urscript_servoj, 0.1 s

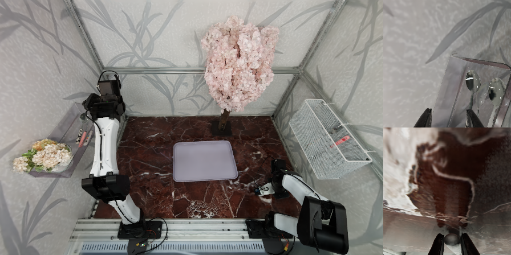R joints -12 72 30 -41 18 -108, 171 -397 17, 2 -34 -94, 100 9 -1, 17. L joints 9 101 123 -54 -55 38, 400 498 433, 35 89 -29, 28 -40 -87, 38. Camera -101 56 890, 64 0 -77, 0 -100 -1
servoj([-0.2026, 1.2632, 0.5183, -0.7235, 0.3190, -1.8784]) # right
rq_move(209) # right
servoj([0.1514, 1.7703, 2.1459, -0.9346, -0.9667, 0.6646]) # left
rq_move(150) # left

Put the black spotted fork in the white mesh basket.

servoj([-0.1662, 1.1963, 0.6492, -0.8841, 0.3116, -1.7966]) # right
rq_move(255) # right
servoj([0.1115, 1.7211, 2.0734, -1.0679, -0.8548, 0.5270]) # left
rq_move(152) # left
